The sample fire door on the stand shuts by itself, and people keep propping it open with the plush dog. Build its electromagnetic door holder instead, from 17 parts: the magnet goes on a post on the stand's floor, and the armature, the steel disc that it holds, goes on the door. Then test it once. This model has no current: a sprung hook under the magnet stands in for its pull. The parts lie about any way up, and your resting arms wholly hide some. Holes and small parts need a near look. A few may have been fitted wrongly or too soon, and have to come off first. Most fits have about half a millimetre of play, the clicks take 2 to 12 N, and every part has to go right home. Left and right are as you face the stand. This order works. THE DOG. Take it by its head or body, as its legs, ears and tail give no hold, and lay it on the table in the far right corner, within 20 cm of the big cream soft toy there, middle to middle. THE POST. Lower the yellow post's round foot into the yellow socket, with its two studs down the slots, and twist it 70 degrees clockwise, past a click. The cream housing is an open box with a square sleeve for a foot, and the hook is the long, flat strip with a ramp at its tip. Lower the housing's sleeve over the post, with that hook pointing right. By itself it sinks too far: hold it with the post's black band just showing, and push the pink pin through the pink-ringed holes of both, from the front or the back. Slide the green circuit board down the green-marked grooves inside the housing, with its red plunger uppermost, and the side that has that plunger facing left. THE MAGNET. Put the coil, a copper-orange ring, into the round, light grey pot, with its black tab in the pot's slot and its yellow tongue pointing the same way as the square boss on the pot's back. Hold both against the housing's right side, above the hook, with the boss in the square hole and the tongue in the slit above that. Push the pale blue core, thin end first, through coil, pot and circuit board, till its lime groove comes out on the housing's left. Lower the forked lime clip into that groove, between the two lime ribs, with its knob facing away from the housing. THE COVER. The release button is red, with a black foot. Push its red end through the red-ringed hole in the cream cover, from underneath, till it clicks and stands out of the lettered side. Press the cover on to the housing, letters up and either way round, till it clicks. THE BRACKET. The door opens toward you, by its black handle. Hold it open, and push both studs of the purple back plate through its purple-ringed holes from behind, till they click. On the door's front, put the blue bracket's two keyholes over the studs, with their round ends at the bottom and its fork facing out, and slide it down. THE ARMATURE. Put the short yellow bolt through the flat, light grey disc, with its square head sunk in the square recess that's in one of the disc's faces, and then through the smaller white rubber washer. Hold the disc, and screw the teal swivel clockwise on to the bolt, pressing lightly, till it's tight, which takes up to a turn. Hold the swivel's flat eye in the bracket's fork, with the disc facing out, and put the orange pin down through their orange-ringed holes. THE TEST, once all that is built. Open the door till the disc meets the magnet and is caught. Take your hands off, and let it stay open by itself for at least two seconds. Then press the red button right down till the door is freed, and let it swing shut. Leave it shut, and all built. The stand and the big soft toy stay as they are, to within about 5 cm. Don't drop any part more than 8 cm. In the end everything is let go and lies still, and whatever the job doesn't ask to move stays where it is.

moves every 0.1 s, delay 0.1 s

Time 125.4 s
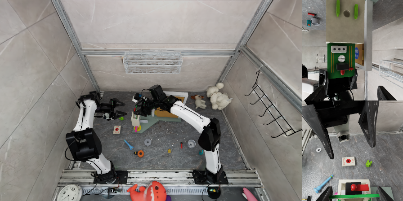C550 R475657366413550506506499600059 L460659366587542524474499597069

R501498502
R501498502
R501498503
R500498502
R500498502
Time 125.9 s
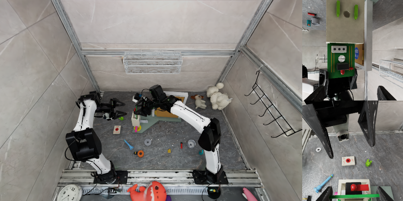C550 R475657366414550507507499600059 L460659366587542524474499597069

R500498502
R499498502
R499498502
R499499501
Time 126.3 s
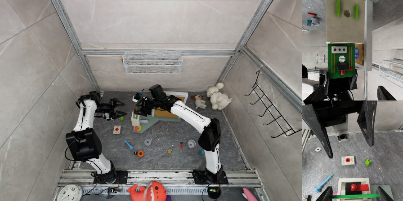C550 R475657366414550507508499600059 L460659366587542524474499597069

hold
hold
hold
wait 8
R500502500
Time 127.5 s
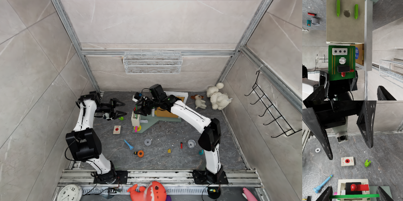C550 R475656366414550508508498600059 L460659366587542524474499597069

R500502500
R500502500
R500503500
R501503501
R501504502
R501506502
R501507501
R500508500
R500507499
R500506500
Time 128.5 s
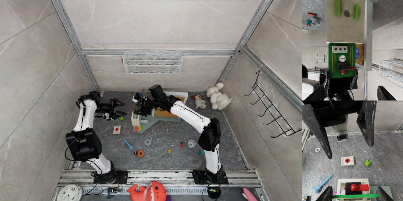C550 R475658366414550508508498600059 L460659366587542524474499597069

R500506500
R500505499
R500504499
R500502499
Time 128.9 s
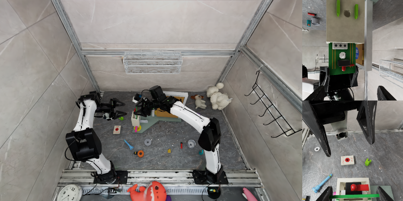C550 R475659366414550507508499600059 L460659366587542524474499597069

hold
hold
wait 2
R500504499
R500507499
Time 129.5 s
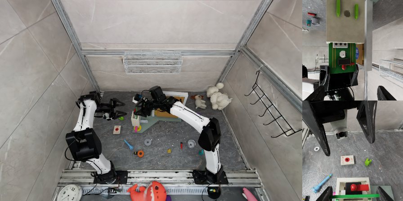C550 R475660366414550507508498600059 L460659366587542524474499597069

R500511499
R500512500
R500511500
R500510500
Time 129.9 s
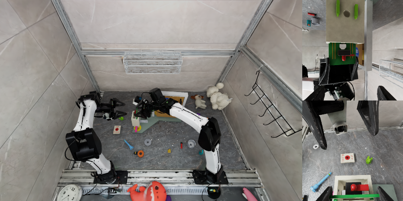C550 R475665366414551507508499600059 L460659366587542524474499597069

R500506499
R500504499501500502490
R500504500
R500504499
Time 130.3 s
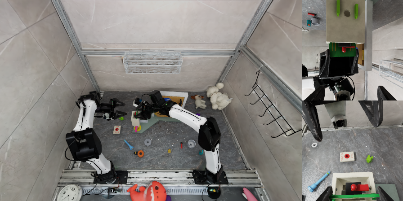C550 R475670366414551507508499600059 L460659366587542524474499597069

R500499499
R500499500
R500499500
R500501499
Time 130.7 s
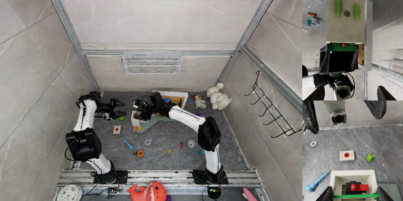C550 R475672366414550507508499600059 L460659366587542524474499597069

hold
hold
hold
hold
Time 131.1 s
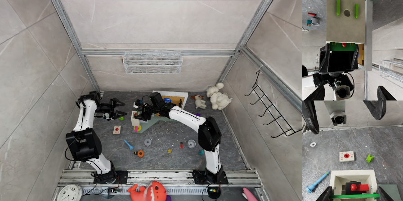C550 R475672366413549508508499600059 L460659366587542524474499597069

hold
R501500500500500499514
R501500500500500499507
R501500500500501499506
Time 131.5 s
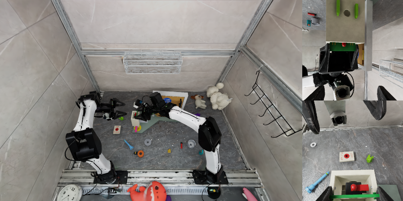C550 R475672366413549508508498600064 L460659366587542524474499597069

hold
hold
hold
hold
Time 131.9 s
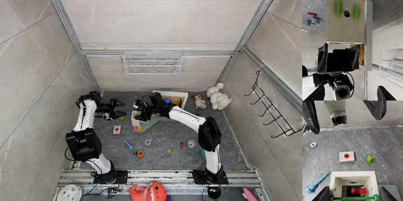C550 R475672366413549508508498600066 L460659366587542524474499597069

hold
hold
hold
hold
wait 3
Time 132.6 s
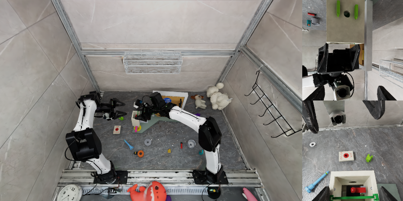C550 R475672367414550508509498600066 L460659366587542524474499597069

hold
R507496495500497500500
R514491490500495500500
R522489488500495499500
R528487489499496498500
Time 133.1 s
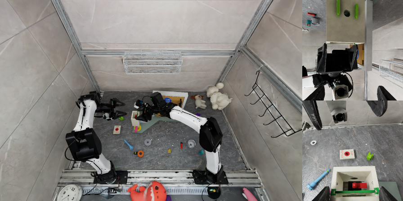C550 R477671365415551508508498600066 L460659366587542524474499597069

R529497481499498493500
R526510471499499488500
R518516473499499489500
R514522471499500486500
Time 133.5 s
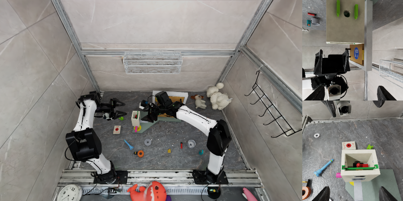C550 R487669361418557509509498600066 L460659366587542524474499597069

R512526469498500484500
R513527468498500483500
R514527465497501482500
R514528464496503481500
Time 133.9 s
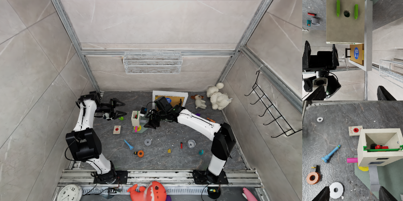C550 R491675352428569508509498600066 L460659366587542524474498597069

R512525469496503484500
R509528469496503482500
R508531469496504481500
R506528474496503483500
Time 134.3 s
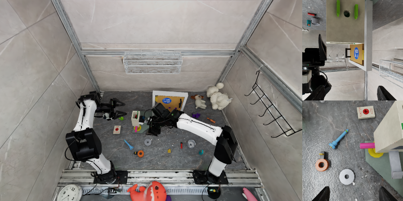C550 R494681342441581508510498600066 L460659366587542524474498597069

R503529472496503481500
R501530471496504479500
R497535467496504476500
R493539466495503474500
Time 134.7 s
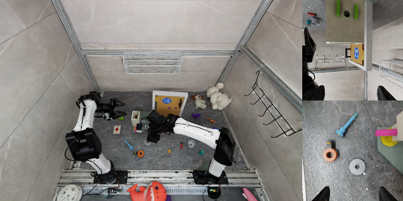C550 R494686332456589507510497599066 L460659366587542524474498597069

R497533478496503479500
R498534480496504478500
R496534478496504476500
R485536476496503476500
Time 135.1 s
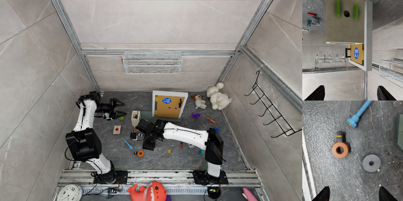C550 R491694324474596506510497599066 L460659366587542524474498597069

R482539473496501477500
R491535480496502481500
R497532489497502486500
R499529495497502490500
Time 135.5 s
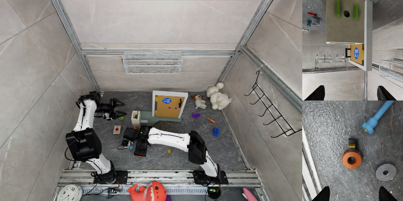C550 R483701317490599504509497600066 L460659366587542524474498597069

R496528497498502493500
R494529497498501494500
R495526496498501495500
R496524497498500496500
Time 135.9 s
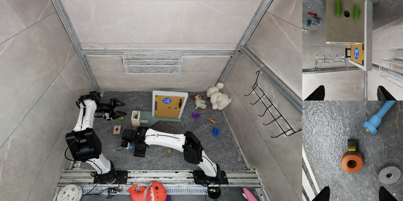C550 R483705317494600504510497599066 L460659366587542524474498597069

R496523497498500497500
R497524497498500497500
R499527497498500496500
R501530497497500495500
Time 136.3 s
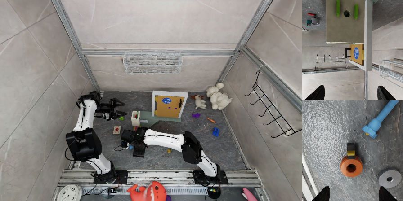C550 R481706318493600505511496599066 L460659366587542524474498597069

R503531496497500494500
R504529496497500494500
R505526496497500494500
R504524496497500494500
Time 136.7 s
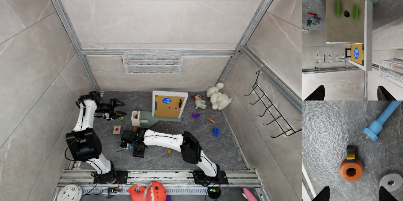C550 R481708318493600505511496599066 L460659366587542524474498597069

R504523496497500494500
R504523496497500494500
R504519497498500495500
R503511497498500497500
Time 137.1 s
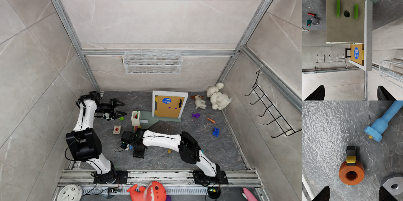C550 R481713318496600504511497599066 L460659366587542524474498597069

R502503498
R501500498
R501500498
R501500498
R501500498
R501499498
R500499498
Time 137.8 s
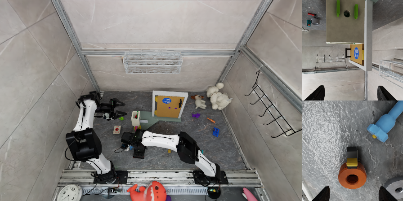C550 R482714317498600503511498599066 L460659366587542524474498597069

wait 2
R498501500501499500500
R495503501501497500500
R495509501501497500500
R496513501501497499500
R496514501501497499500
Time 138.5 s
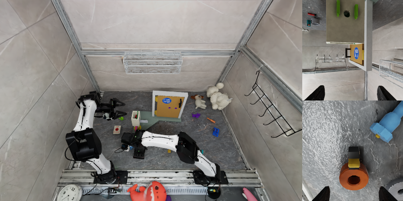C550 R482716317499600502510498599066 L460659366587542524474498597069

R496510502501497500500
R497510502
R497510502
R498511501501499500500
